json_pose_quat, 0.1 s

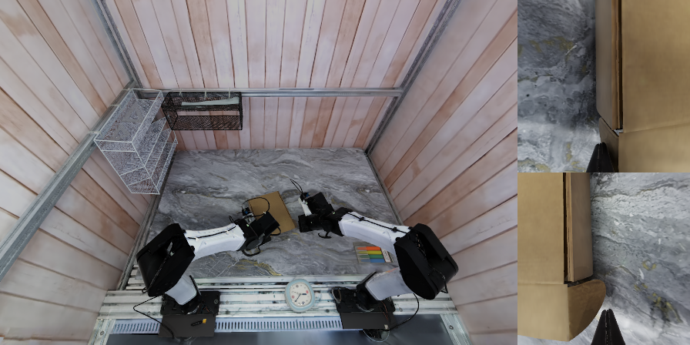R 279 -117 53, 37 31 -87, 27 -94 -22, 0. L 225 63 44, 41 -13 -91, 30 -92 26, 0. Camera -121 61 878, 64 0 -77, -1 -100 -1
{"right": {"position": [0.279, -0.117, 0.053], "rotation": [0.139, -0.961, -0.111, -0.211], "gripper": 0.000}, "left": {"position": [0.225, 0.063, 0.044], "rotation": [0.100, 0.960, 0.175, 0.193], "gripper": 0.000}}

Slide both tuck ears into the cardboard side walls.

{"right": {"position": [0.276, -0.114, 0.048], "rotation": [0.159, -0.969, -0.136, -0.128]}}
